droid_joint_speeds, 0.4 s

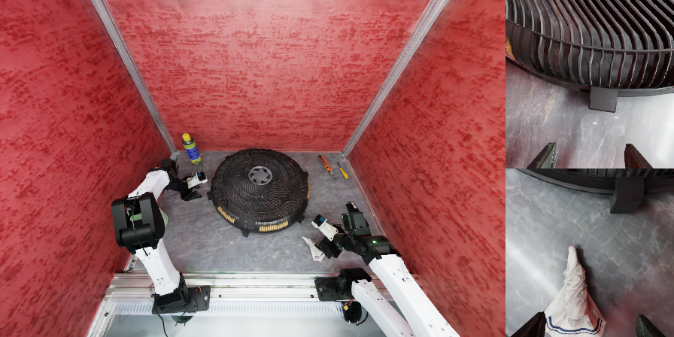R joints 2 43 28 -54 -15 -35, 164 -258 79, 35 26 -90, 64 -77 2, 66. L joints 11 117 89 -53 33 79, 428 293 78, 22 -50 -84, -94 -33 -5, 51. Camera -25 52 797, 63 -4 -77, -6 -100 1

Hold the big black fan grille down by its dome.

[0.11, -0.01, 0.00, -0.11, 0.03, 0.01, 0.27, -0.03, 0.14, 0.22, -0.21, -0.06, 0.16, 0.45]
